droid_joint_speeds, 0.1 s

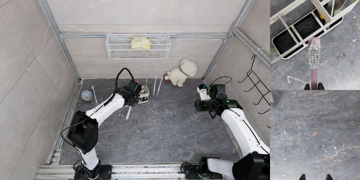R joints -3 72 63 -47 -5 -7, 326 -308 210, 57 5 -82, 9 -100 0, 26. L joints -33 100 81 -43 -9 -11, 382 93 163, 48 -13 -87, -32 -95 -4, 7. Camera -122 86 885, 64 -1 -77, -1 -100 1

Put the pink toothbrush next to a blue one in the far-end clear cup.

[0.00, 0.00, 0.00, 0.00, 0.00, 0.00, 0.73, 0.54, -0.49, -0.36, 0.48, 0.26, 0.37, 1.00]
